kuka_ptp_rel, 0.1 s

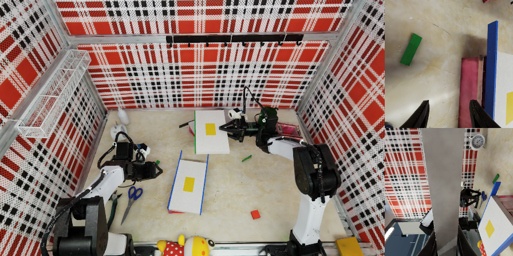R joints 10 116 71 41 -81 89, 417 -62 232, -1 100 0, -3 0 -100, 16. L joints 2 81 44 -29 32 -6, 303 222 87, 35 -51 -78, -10 -85 51, 49. Camera -112 57 890, 63 0 -77, -1 -100 -1

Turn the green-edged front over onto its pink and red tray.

R: GRIP(0.0)
L: PTP_REL {A1 -0.78, A2 1.75, A3 0.59, A4 4.96, A5 3.84, A6 -5.57}
L: GRIP(58.8)
